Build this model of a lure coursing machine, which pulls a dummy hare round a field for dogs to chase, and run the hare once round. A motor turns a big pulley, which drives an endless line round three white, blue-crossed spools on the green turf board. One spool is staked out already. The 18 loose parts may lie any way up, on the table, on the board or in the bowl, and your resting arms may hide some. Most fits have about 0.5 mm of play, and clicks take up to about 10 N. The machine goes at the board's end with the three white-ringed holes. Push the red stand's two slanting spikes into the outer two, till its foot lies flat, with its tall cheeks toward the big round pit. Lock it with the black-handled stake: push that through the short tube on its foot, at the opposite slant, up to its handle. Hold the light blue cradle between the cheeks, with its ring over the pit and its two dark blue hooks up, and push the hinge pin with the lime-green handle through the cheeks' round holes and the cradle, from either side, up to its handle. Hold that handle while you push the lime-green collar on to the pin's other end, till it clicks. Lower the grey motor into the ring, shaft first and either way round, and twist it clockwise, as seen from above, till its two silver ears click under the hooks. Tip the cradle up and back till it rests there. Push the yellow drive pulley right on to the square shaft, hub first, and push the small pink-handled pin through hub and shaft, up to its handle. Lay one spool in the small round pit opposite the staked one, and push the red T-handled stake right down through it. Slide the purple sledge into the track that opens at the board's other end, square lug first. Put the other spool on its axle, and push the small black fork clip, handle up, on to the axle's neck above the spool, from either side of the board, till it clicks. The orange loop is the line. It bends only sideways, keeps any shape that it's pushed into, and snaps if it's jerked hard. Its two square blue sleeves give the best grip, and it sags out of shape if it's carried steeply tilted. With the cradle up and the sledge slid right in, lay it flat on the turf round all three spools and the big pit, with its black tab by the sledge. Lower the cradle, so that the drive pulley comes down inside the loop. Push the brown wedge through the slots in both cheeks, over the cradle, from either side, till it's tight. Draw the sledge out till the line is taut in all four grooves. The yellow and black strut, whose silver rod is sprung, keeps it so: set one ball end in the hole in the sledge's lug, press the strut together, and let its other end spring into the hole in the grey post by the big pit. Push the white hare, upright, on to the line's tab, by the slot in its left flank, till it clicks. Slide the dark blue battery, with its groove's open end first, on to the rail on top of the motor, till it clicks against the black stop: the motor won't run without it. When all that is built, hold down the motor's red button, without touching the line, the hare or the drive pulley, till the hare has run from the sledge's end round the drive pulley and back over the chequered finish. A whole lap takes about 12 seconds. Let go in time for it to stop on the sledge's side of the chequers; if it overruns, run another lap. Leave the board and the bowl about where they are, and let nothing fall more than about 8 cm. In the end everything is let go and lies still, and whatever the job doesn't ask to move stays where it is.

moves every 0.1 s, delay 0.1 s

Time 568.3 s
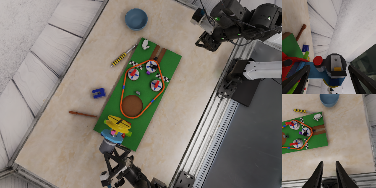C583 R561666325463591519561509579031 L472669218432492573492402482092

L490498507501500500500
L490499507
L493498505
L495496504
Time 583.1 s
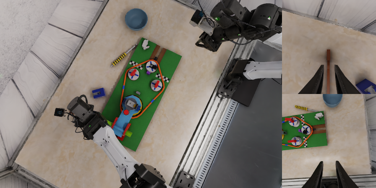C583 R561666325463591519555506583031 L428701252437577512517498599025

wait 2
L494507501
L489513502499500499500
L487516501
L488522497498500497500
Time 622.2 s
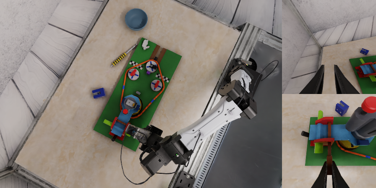C583 R500688233446580526546501589011 L466629188413535535545527585023

R484499507
R485500507
R486500506500500503500
R487500506500500504500
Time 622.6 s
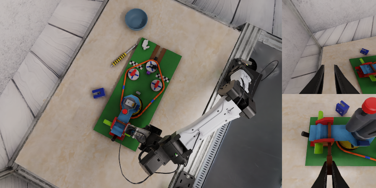C583 R499688233447581526545501589011 L466629188413535535545527585023

R487500506499500504500
R487500505499500504500
R487500505499500504500
R489500504499501503500
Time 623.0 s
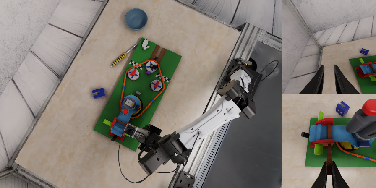C583 R499688233446580526545501590011 L466629188413535535545527585023

R492500503
R494500502
R494500502
R494501502
R494502501
R494503502
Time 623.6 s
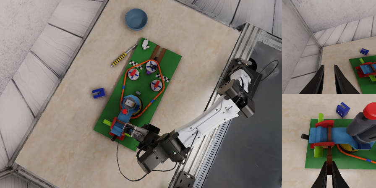C583 R497688234446580525544502590011 L466629188413535535545527585023

R494504502
R494503501
R496503501
R496503501
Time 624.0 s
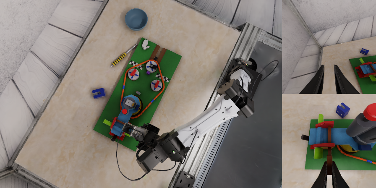C583 R497688234445580525544502590011 L466629188413535535545527585023

R496503501
R496503501
R496503501
R496503501
R496503501
R498501501500500501500
R501500500500500500500
R501500500500500500514
R501500500500500500512
R503501500500499498507
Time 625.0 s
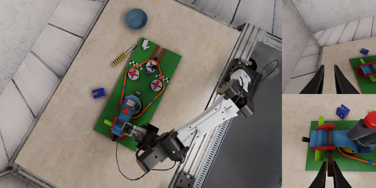C583 R495688235443578526545504589020 L466629188413535535545527585023

R513506497501498494500
R518508494501497492500
R519509494501497492500
R518509496502497492500
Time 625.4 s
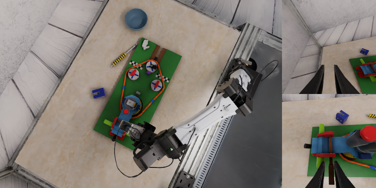C583 R492686236441576526547506588024 L466629188413535535545527585023

R517508496501497492500
R514507497501498493500
R509505500500499495500
R504502501
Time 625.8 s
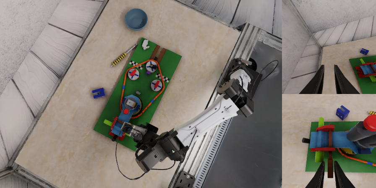C583 R496688235444579526545502589024 L466629188413535535545527585023

hold
hold
R499499501
R498499501
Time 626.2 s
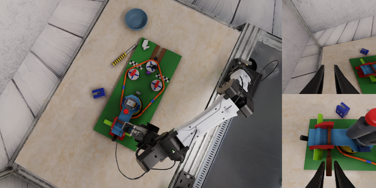C583 R497689235446580525544502590024 L466629188413535535545527585023

R498498501
R498498500
R499498500
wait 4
R509488497 L504509507495506496500
R519476494 L507517514490511493500
R518477496 L507516513491510493500
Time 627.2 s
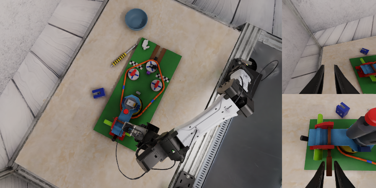C583 R497688235446580525545502589024 L466630189414537536547528584023

R524477507501499498500 L510515515490513493500
R528483520502500496500 L513514516489514493500
R528489526503500494500 L513512516489514493500
R525495531502500493500 L513514517490515493500
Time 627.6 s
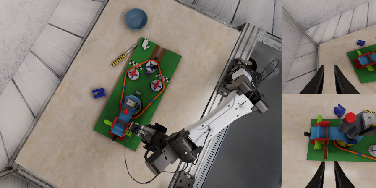C583 R505681236446581524544502590024 L467636192421547540557532576023

R522502535501500492500 L513515516490515493500
R523509540502500491500 L514515517490516493500
R520510540501499491476 L514514518490517493500
R518509537500498491476 L514514518491517493500
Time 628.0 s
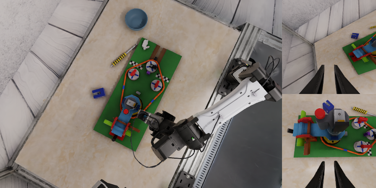C583 R513681248453584527546497589016 L470641197430557544569535564023

R516508536499497491492 L515514517491516493500
R513508537498497490500 L515514517492516493515
R511510538498496489500 L515514517492517493515
R509511538498496489500 L515513516493517493508
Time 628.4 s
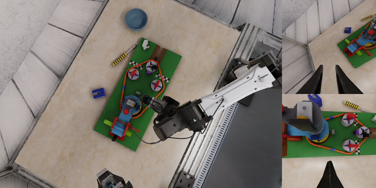C583 R518683260460587527547494588000 L473646201440564547578535552030

R505512538497496489500 L515514517493517493512
R500512537497496489500 L516514517493518492512
R496511537496496489500 L516513517494518492507
R491511536496496490500 L516514517494518492511
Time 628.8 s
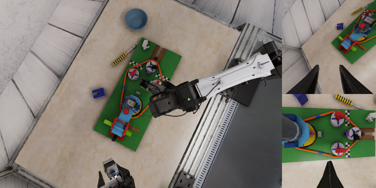C583 R519685276470592525548492587000 L475651205453573550588533535049

R486512534495496491500 L517514517494518492511
R482512531495496492500 L518514517495518492506
R477517526495496493500 L519516519495520491512
R476522524496496493500 L521519521494522490512
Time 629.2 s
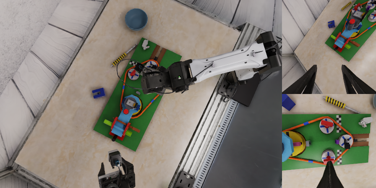C583 R515686290475594521549494587000 L478656210466579551594529519062

R481527516497496493500 L522521523494525489517
R485528511497496494500 L523522523494526488511
R490521503498496495500 L524522523495526488507
R492513499498496497500 L525521523496526487500
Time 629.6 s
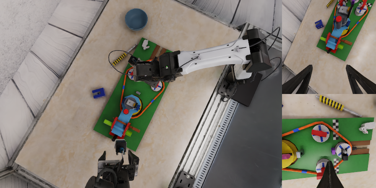C583 R511691296479596519549493587000 L481663216482584550598522499081

R493509497498497498500 L525523524498525487500
R494507498498498498500 L524523524498524487500
R494507498 L521516518499518489500
R494507499 L520513515500514491500
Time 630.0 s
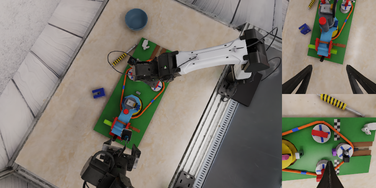C583 R510693296480596518548494588000 L485672224504588547596510473082

R497508499 L518510512501511492500
R500507500 L518511512501510492500
R501504500 L516512511500509491500
L514509509500507492500
